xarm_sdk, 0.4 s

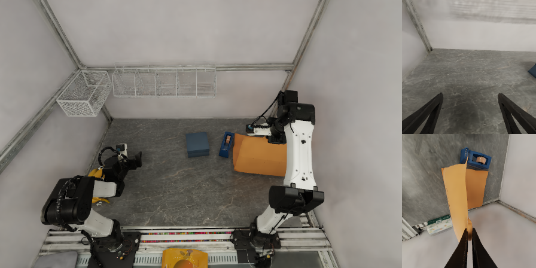R 332 -359 311, 37 -6 -93, 92 -12 37, 8. L 392 312 98, 95 -3 -30, -2 -100 4, 92. Camera -120 -57 873, 64 -1 -77, -1 -100 0
right.set_servo_cartesian([332.0, -359.1, 311.1, 158.0, 0.5, 82.6])
right.set_gripper_position(76)
left.set_servo_cartesian([392.2, 311.8, 97.6, 172.8, -72.3, 5.8])
left.set_gripper_position(850)

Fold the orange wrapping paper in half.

right.set_servo_cartesian([466.0, -382.1, 263.7, 153.1, 0.0, 81.6])
right.set_gripper_position(0)
left.set_servo_cartesian([392.2, 311.8, 97.7, 172.8, -72.3, 5.7])
